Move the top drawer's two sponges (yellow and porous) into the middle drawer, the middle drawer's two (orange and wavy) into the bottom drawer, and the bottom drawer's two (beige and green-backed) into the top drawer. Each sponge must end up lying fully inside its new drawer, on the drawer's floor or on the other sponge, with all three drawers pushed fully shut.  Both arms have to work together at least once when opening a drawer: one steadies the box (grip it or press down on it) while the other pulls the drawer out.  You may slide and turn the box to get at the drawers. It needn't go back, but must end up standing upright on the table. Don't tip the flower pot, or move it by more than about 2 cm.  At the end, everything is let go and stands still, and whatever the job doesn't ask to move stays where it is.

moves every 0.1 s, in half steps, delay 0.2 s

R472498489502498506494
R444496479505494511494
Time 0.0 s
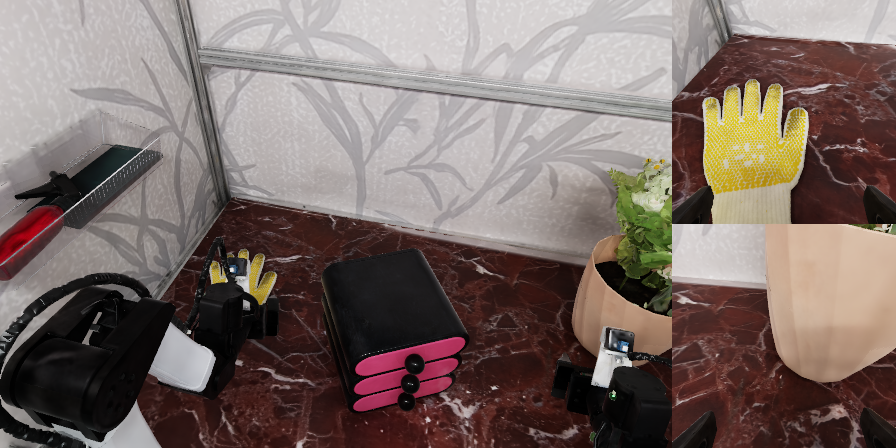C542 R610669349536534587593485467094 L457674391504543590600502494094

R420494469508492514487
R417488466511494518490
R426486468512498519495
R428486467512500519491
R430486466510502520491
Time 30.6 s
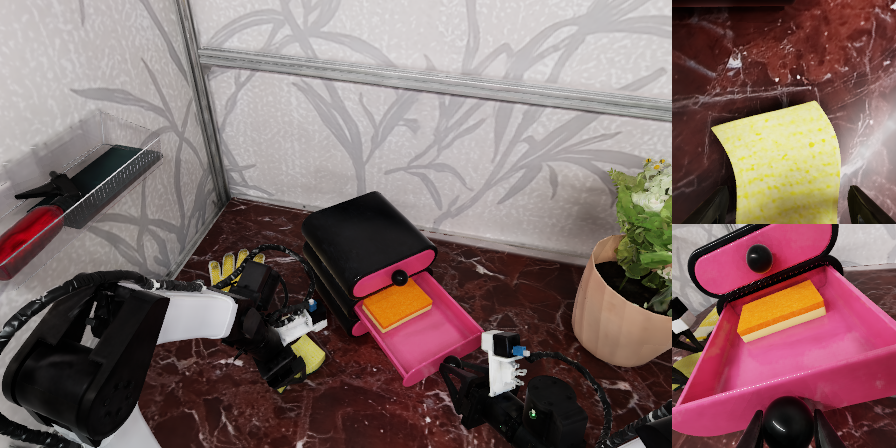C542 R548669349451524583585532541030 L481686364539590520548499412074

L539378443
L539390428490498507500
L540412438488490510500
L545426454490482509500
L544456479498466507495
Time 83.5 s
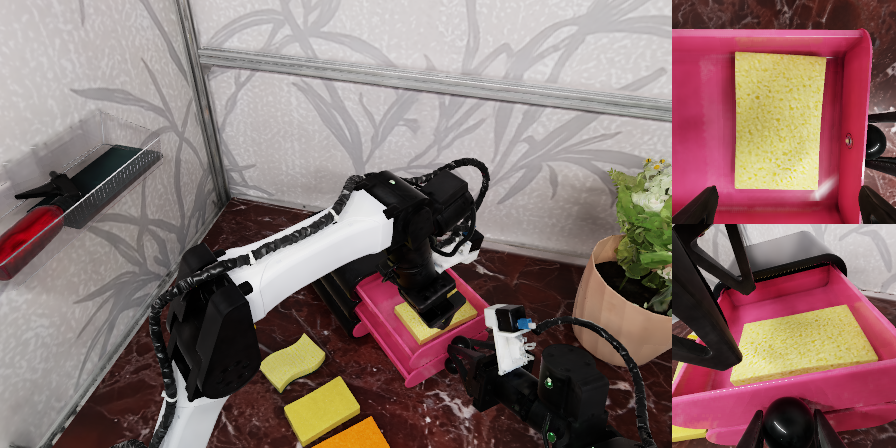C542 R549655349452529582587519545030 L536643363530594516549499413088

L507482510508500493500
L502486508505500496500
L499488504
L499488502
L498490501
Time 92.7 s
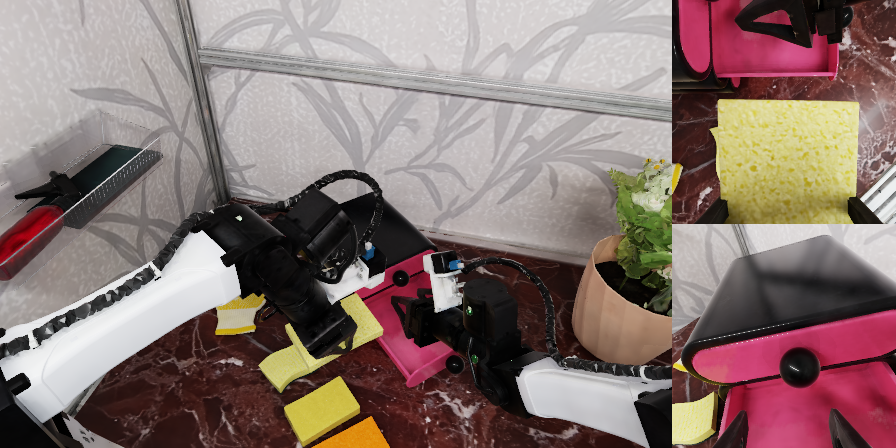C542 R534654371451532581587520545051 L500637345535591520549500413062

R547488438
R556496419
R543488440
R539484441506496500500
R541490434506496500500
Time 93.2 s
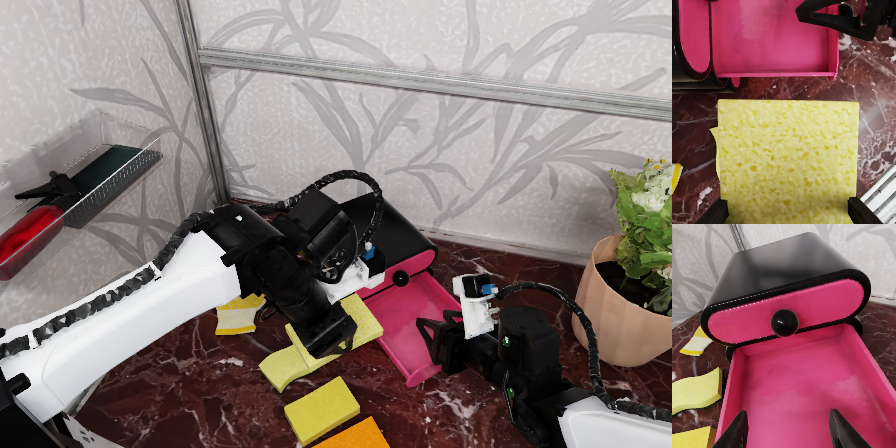C542 R542653359453532582588520543051 L500637345535591520549500413062

R551500416
R538496437
R529516450503496503500
R524542455500498508500
R527560450496498509500
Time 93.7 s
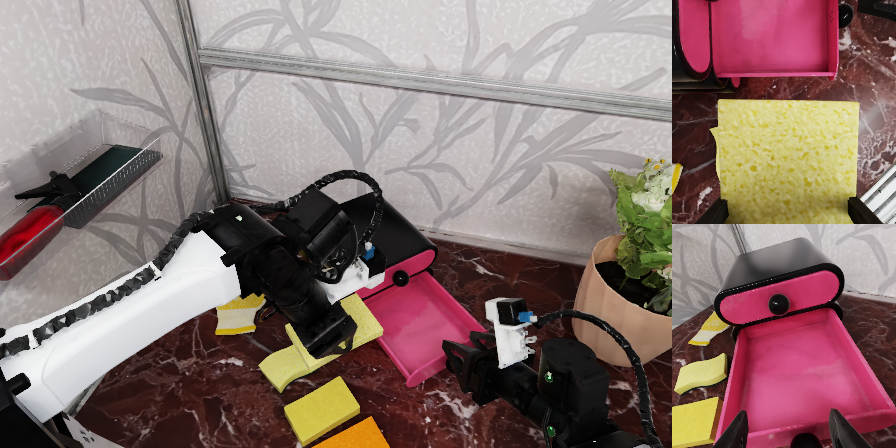C542 R549651349452528583588520543051 L500637345535591520549500413062

R522546460499500511500
R512528478501500512500
R507520488504500513500
R506520492503500512500
R505520490503500512500
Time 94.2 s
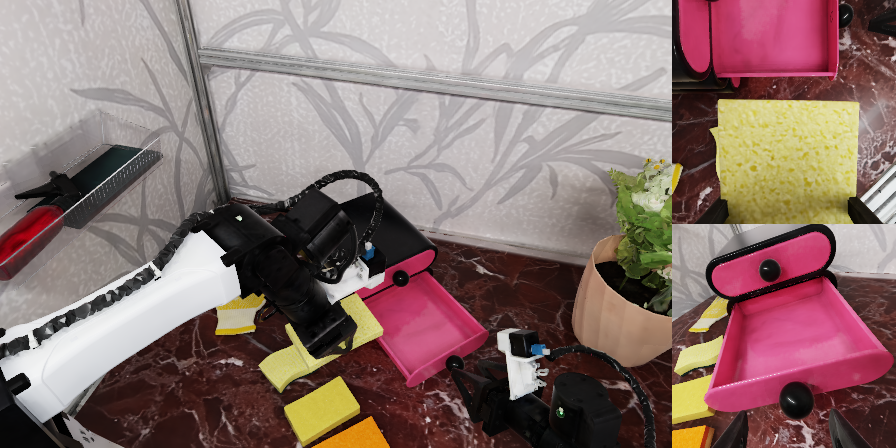C542 R552662343452529583587526542051 L500637345535591520549500413062

R505514490505500509500
R505510490505500509500
R508510491502500508500
R507512490502500508500
R507512490502500506500
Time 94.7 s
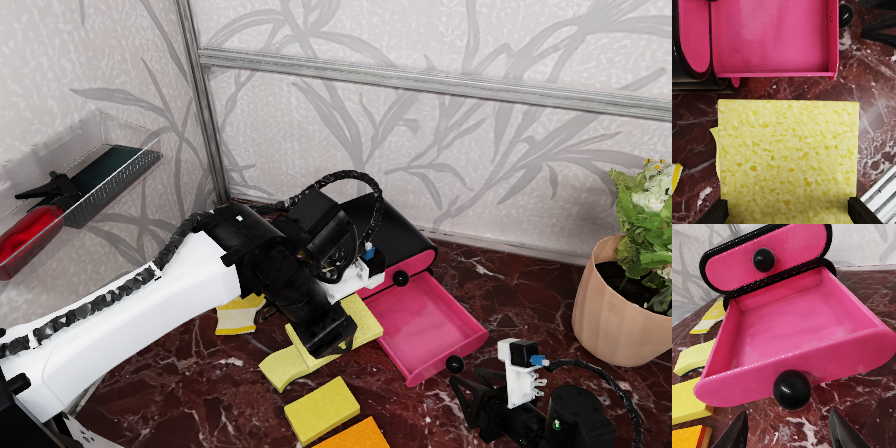C542 R552666343451526583586530541051 L500637345535592520549500413062

R507510488
R505504488
R505500488
R507504488
R507510488
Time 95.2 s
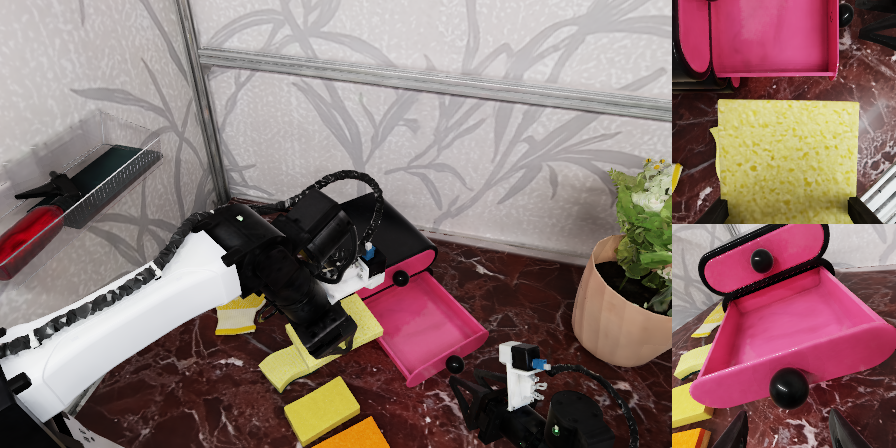C542 R552667343451523584585532541051 L500637345535592520549500413062

R507510488
R505508488
R502504493
hold
hold
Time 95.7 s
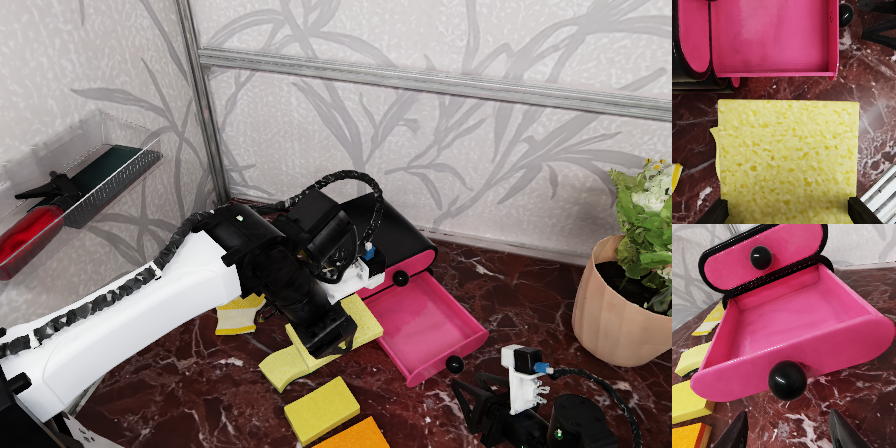C542 R553668341450525583585532541051 L500637345535592520549500413062

R502496501
hold
hold
hold
hold
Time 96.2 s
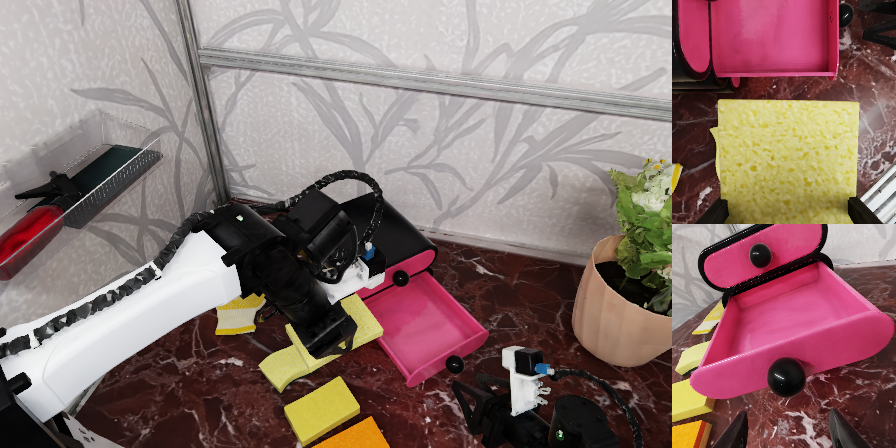C542 R553668341450525583585532541051 L500637345535592520549500413062

L525510514
L550520527
L555518530
L568508539507498494500
L577494544510498491500
L589492553512496490500
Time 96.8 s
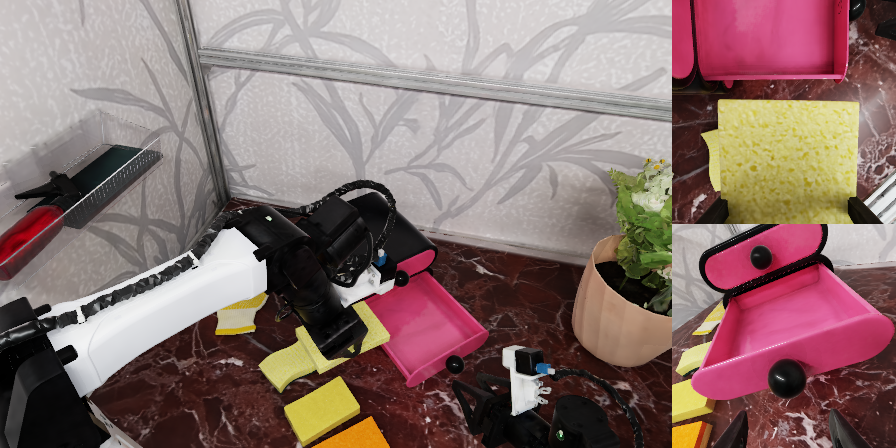C542 R553668341450524583585532541051 L504645348531594515549498413062

L571494544510496491500
L569500542510496493500
L571498544510496493500
L588500551510496493500
L573498543510496493500
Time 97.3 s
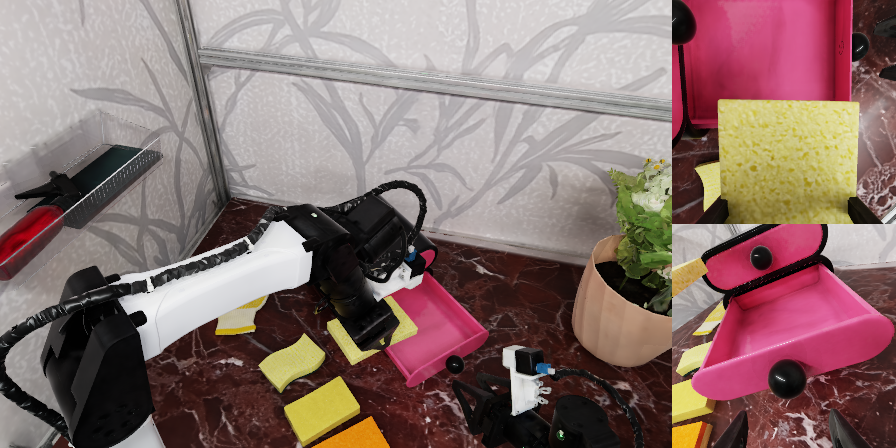C542 R553668341450524583585532541051 L517648355532593516549498413062

L570502540508496493500
L571500542508496493500
L585502550508496493500
L570500540508496493500
L560518533507496496500
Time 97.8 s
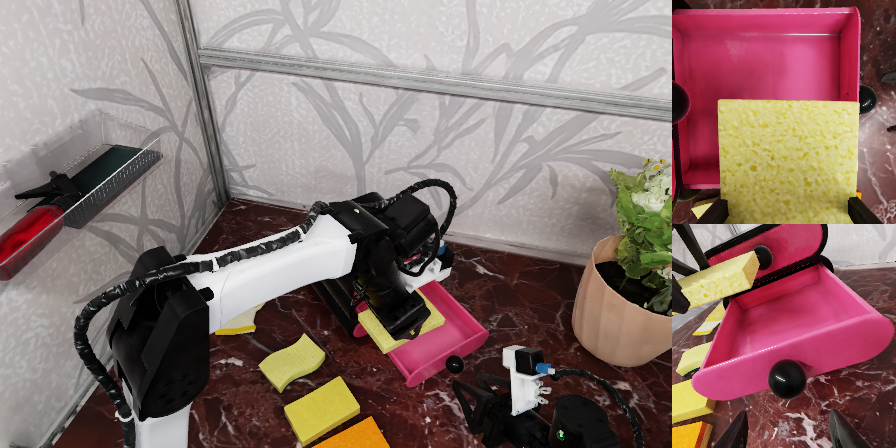C542 R553668341450524583585532541051 L530652362533593517549498413062

L555528530507498496500
L548520528508498493500
L537530520508498493500
L525530514508498493500
L519534509507498496500
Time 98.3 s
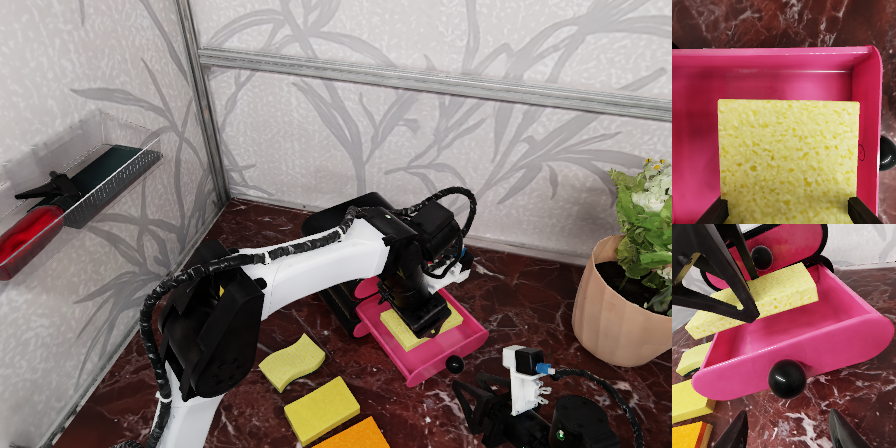C542 R553668341450524583585532541051 L538660367533593517549498413062

L514536506507498496500
L517530508507498496500
L515528508507498496500
L517516508507498496500
L515516508505498496500
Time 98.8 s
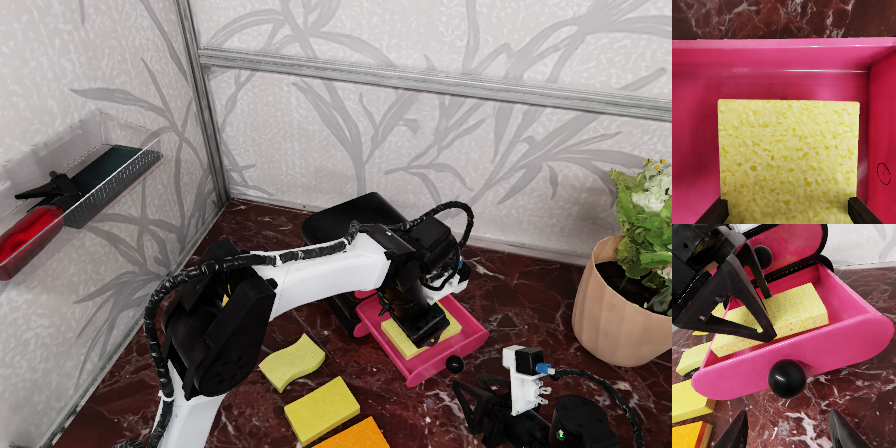C542 R553668341450524583585532541051 L538667367533593517549499413062

L514518506506498498500
L512522505
L509524504
L509520504
L511512503
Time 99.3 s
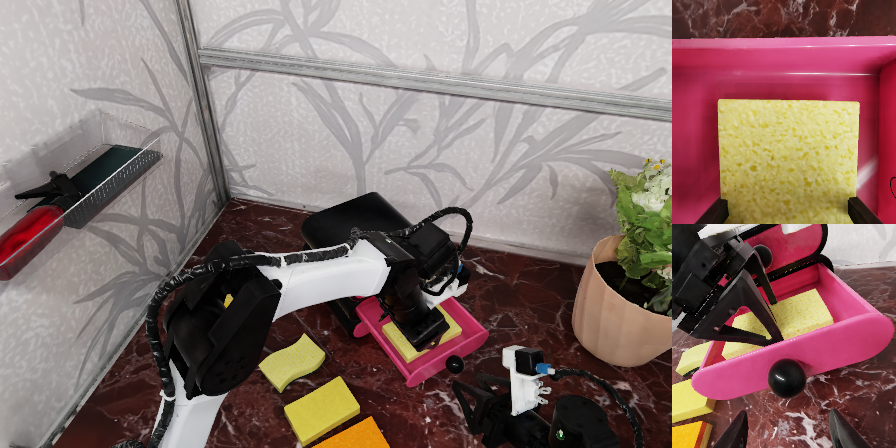C542 R553668341450524583585532541051 L538670367534592518549499413062

L511506503
L511504503
L509506502
L507506502
L504504501
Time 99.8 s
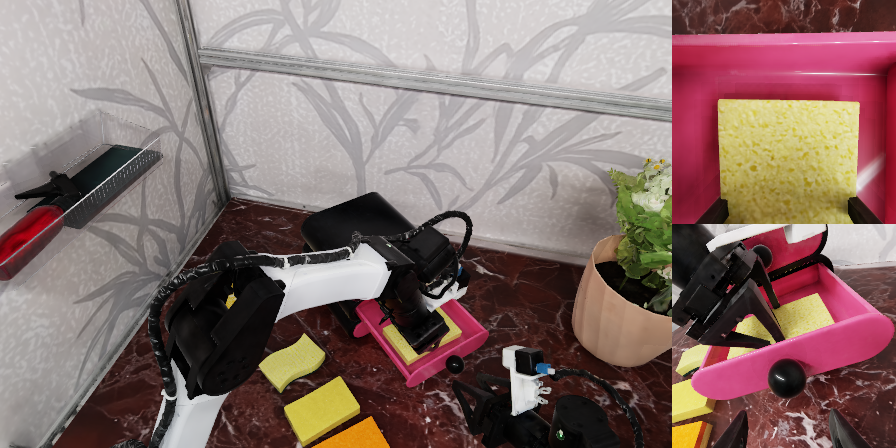C542 R553668341450524583585532541051 L539671367535592519549500413062

hold
hold
hold
hold
hold
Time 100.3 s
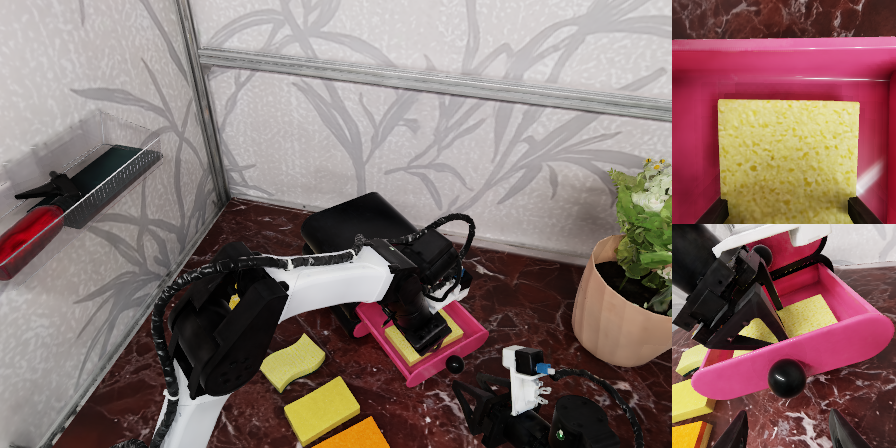C542 R553668341450524583585532541051 L540672368534592521550501413062

L500498500500500500523
L500500500500500500523
L500500500500500500514
hold
hold
hold
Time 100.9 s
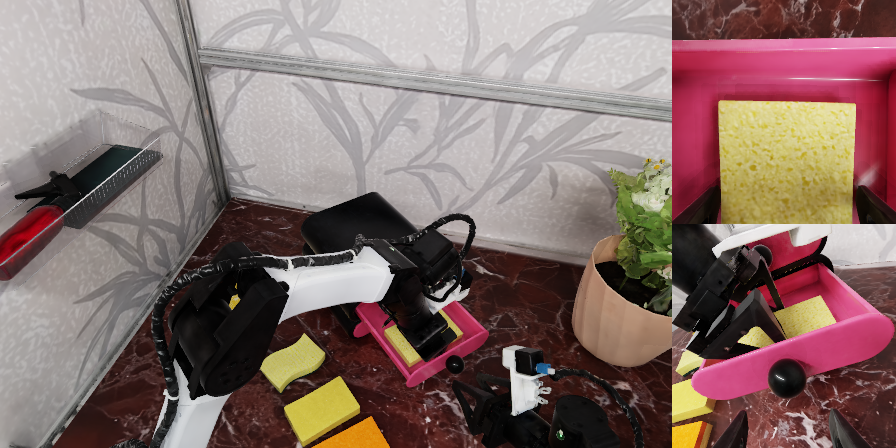C542 R553668341450524583585532541051 L540672367534592521550501413084

L496468499
L493436496
L471408486
L450384479
L423402466
L412424461
L402460458
L401482462
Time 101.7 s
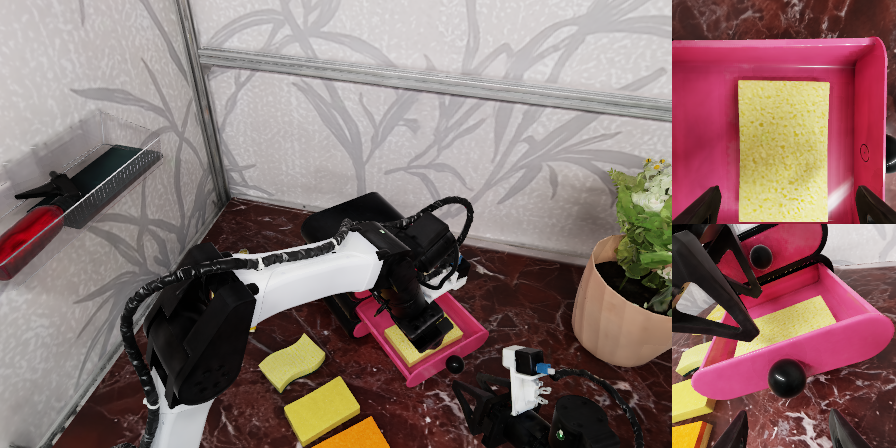C542 R553668341450524583585532541052 L533658363535591521550501413084

L406486463
L412480463
L418478462502504493500
L420482461502504493500
L422488460502506493500
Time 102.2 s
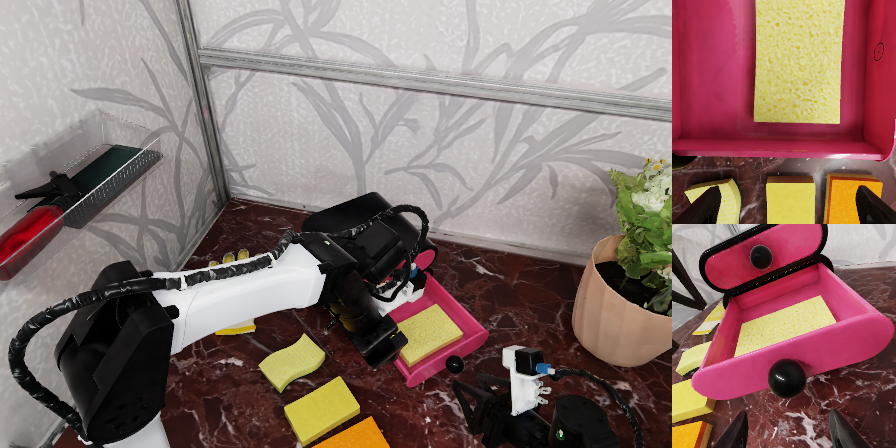C542 R553668341450524583585532541052 L513659355531593521552502415084

L433508463501506496500
L444522464499506496500
L457530469499506498500
L470524475499506498500
L481514485503506495500
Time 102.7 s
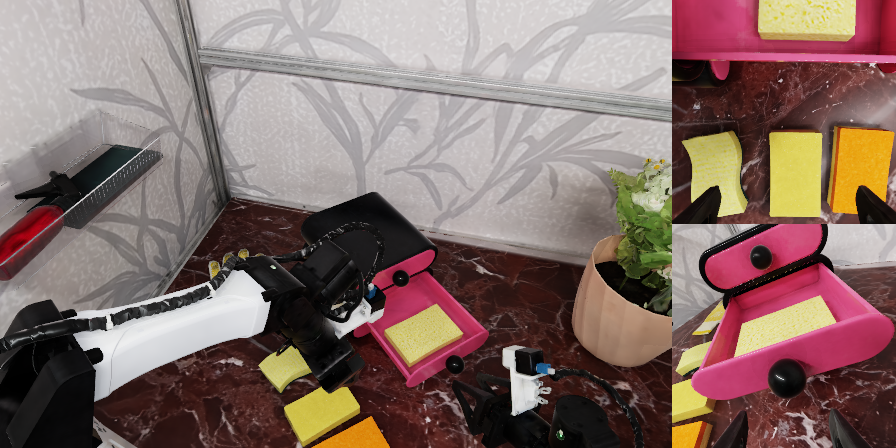C542 R553668341450524583585532541052 L498664347529594519552501414084

L489508491502506493500
L490506493502504493500
L494504493502504493500
L494502493502504493500
L496500493502504493500
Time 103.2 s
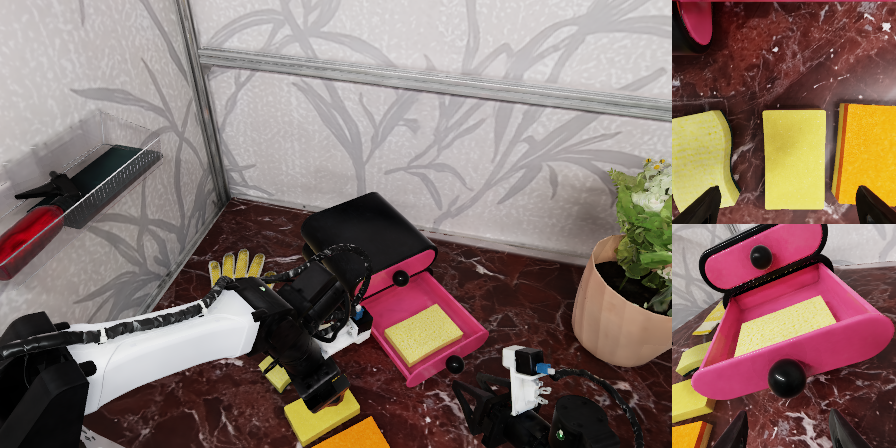C542 R553668341450524583585532541052 L495670344528594518551501414084

L496498495502504493500
L494498493502504493500
L496496495502504493500
L497492497502504493500
L502488499502504493500
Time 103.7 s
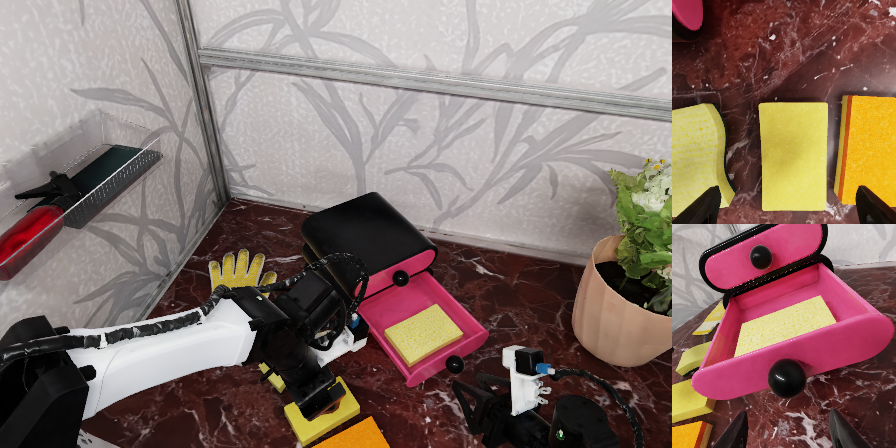C542 R553668341450524583585532541052 L493673343528595517550501414084

L502488499502504493500
L502488499502502493500
L502488499502502493500
L502488499
L501494498
